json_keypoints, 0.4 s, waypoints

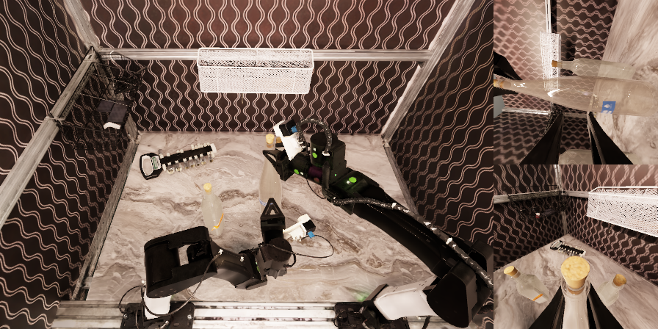R 357 -10 338, 67 69 -29, 71 -70 -3, 27. L 266 -21 192, 100 0 -1, -1 -12 -99, 36. Camera -125 54 892, 62 0 -79, 1 -100 0
{"right": {"points": [277.1, -92.3, 372.2, 340.4, 6.7, 338.4, 374.0, -26.4, 337.2]}, "left": {"points": [146.0, -20.7, 192.8, 265.7, -24.2, 164.0, 266.2, -17.2, 219.8]}}

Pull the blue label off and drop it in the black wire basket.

{"right": {"points": [266.7, -102.0, 398.2, 341.4, -9.7, 378.1, 355.8, -23.5, 378.0]}, "left": {"points": [146.3, -26.8, 187.0, 266.0, -30.4, 157.8, 266.5, -23.9, 213.9]}}
